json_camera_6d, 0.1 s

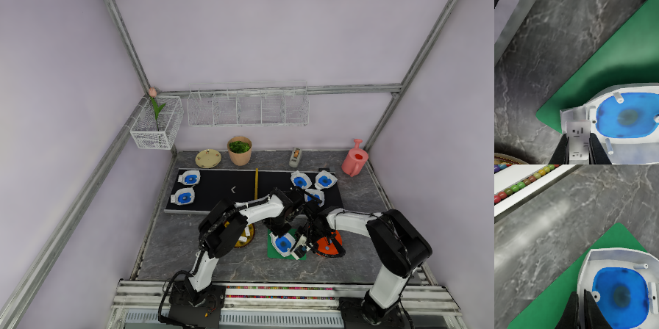R 190 355 835, -60 71 37, -66 -69 28, 7. L 120 288 867, 2 66 75, 62 58 -53, 17. Camera 894, -3 -65 -76
{"right": {"position": [0.190, 0.355, 0.835], "rotation": [-0.451, 0.079, -0.889, -0.665, -0.695, 0.275], "gripper": 0.007}, "left": {"position": [0.120, 0.288, 0.867], "rotation": [0.786, -0.475, 0.395, 0.618, 0.582, -0.529], "gripper": 0.017}}

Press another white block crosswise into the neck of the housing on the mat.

{"right": {"position": [0.190, 0.355, 0.834], "rotation": [-0.451, 0.079, -0.889, -0.665, -0.695, 0.275], "gripper": 0.000}, "left": {"position": [0.118, 0.290, 0.868], "rotation": [0.782, -0.478, 0.400, 0.623, 0.579, -0.526], "gripper": 0.000}}
